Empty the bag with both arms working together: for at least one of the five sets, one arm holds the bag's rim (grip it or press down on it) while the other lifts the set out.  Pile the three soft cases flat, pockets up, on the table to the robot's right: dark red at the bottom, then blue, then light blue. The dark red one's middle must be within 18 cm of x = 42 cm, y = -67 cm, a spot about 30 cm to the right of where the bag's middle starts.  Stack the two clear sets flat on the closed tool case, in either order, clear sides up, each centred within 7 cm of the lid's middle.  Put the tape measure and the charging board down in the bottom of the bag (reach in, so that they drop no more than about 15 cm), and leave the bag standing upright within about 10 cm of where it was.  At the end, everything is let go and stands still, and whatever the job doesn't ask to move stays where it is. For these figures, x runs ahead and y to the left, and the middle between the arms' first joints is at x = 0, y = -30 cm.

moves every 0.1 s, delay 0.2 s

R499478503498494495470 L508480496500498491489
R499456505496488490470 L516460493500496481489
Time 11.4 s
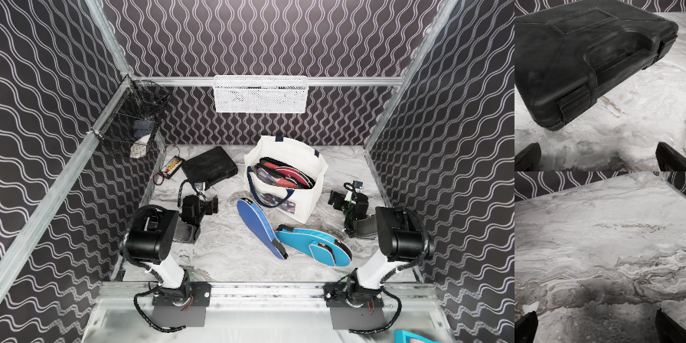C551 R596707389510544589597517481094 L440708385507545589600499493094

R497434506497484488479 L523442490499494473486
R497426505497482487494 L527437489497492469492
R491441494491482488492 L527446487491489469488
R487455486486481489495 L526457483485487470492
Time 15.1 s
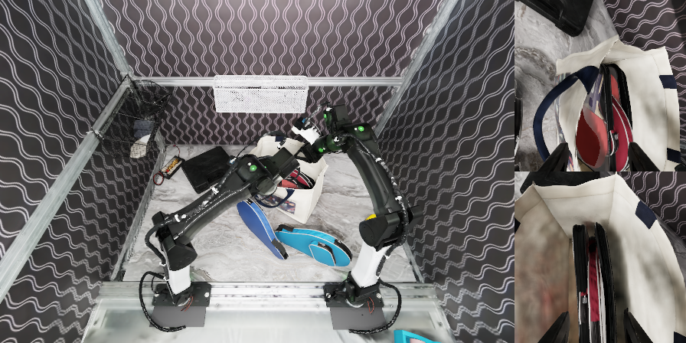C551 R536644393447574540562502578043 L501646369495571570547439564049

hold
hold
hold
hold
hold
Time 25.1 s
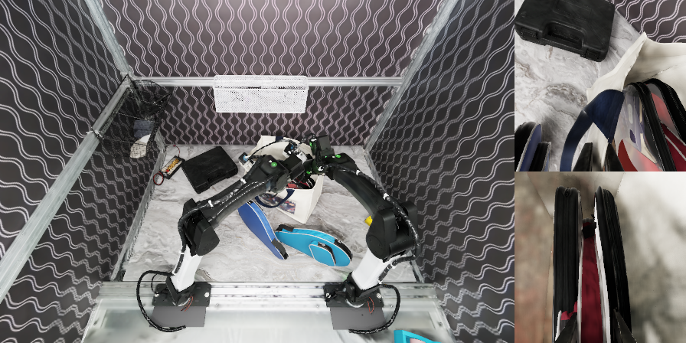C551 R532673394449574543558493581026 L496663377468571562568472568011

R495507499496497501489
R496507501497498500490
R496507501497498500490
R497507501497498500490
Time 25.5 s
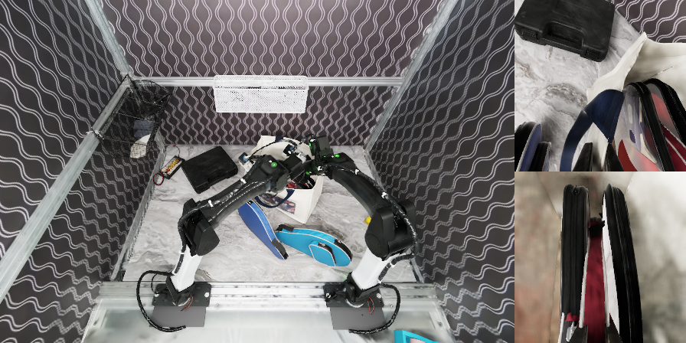C551 R531674393447575540557496582011 L496663377468571562568472568011

R498506500
R498505499
R499505498
R500505498
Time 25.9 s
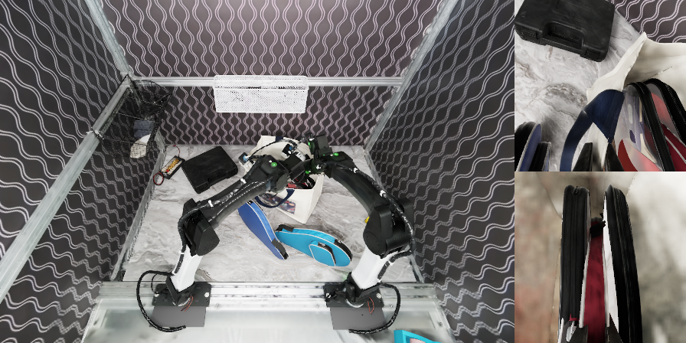C551 R530674394446575538556497583011 L496663377468571562568472568011

R500505499
R500505499
R500504499
R500504499
R500488498
R499471497500500499490
R499455495
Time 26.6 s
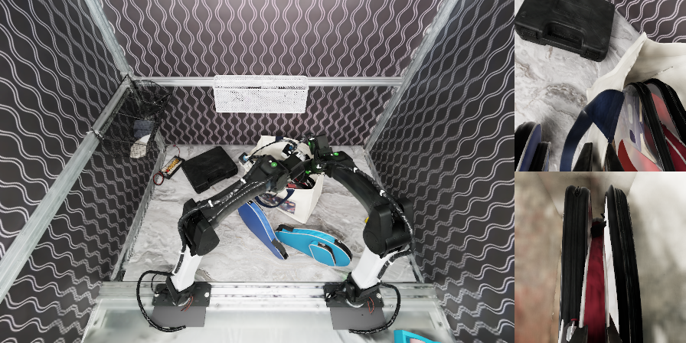C551 R530675394446575538555498583011 L496663377468571562568472568011

R498441493503500499490
R496431491507501498490
R495430489507501496490
R495434486508502494490
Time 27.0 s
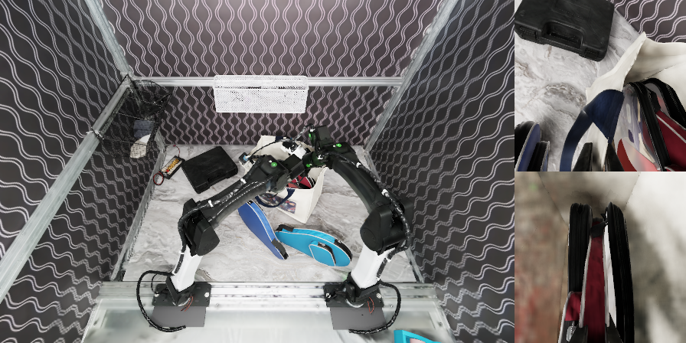C551 R529664394446576537554498584011 L497663377468571562568471568011

R496437484508502493490
R496437483511502493490
R496435483513502494490
R500435486519501494490
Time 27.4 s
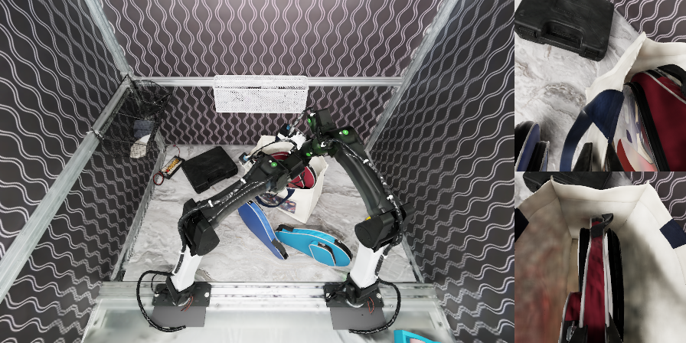C551 R526646391450577540553490584011 L497663377468571563568471568011

R505435488523500495490
R515436491526498503490
R524435493528495512490
R528426493531496514490
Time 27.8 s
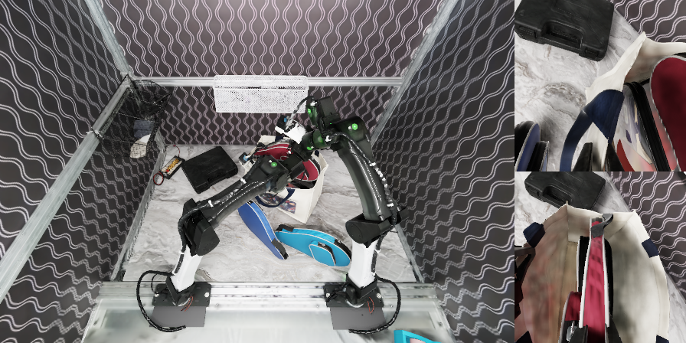C551 R525631386455575548550477583011 L497663377468571563568471568011

R530409494537498512490
R540418496541509508490
R547439494539517507490
R559461496535525512490
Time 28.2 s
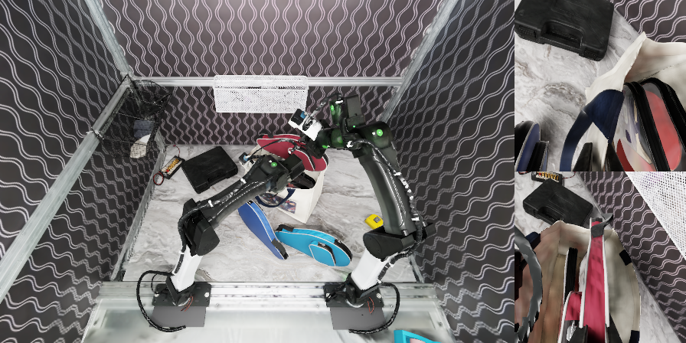C551 R533619385447560560550466579011 L497663377468571563568471568011

R566461503536531518490
R573468511533534526490
R578481514527535530490
R582496520520534532490
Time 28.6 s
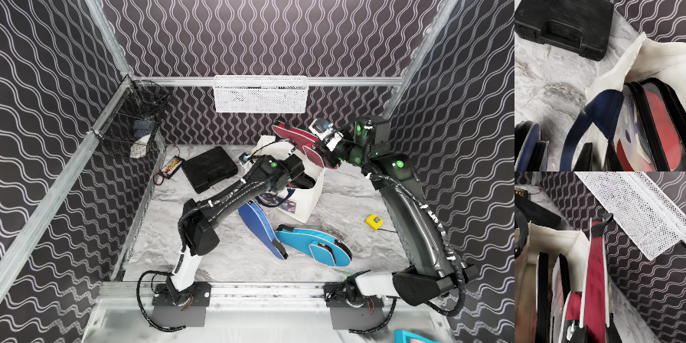C551 R545616381452538579565456562011 L497663377468571563568471568011

R584512523514533534490 L497500499
R582527524508530536490 L495500498
R566518517512522540490 L495500498
R555496511520517541490 L495500498
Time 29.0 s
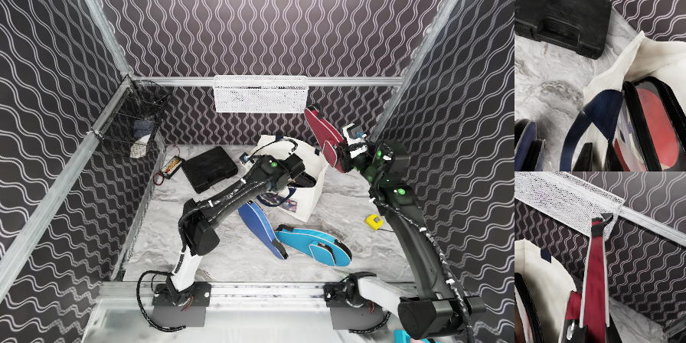C551 R569626387472519594591474533011 L498663378470572563567469567011

R550487510523514541490 L495500498
R546492510521512542490 L495500499
R542499510519510542490 L495500499
R536504510517509542490 L495500499
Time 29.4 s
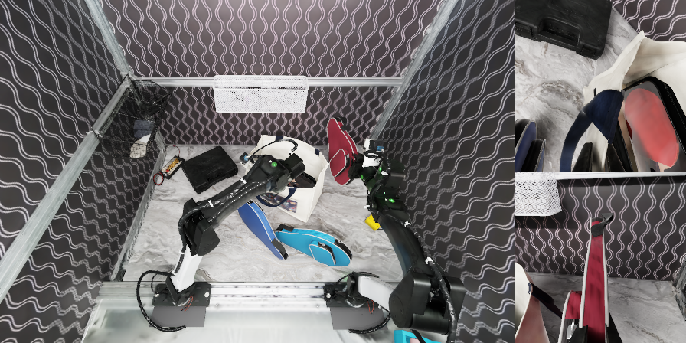C551 R589645393488515598599510510011 L498663378470572563567469567011

R534507510516508541490 L495500499
R530509510515508541490 L495500499
R528511510514508540490 L496500499
R523513509512507540490 L496500499
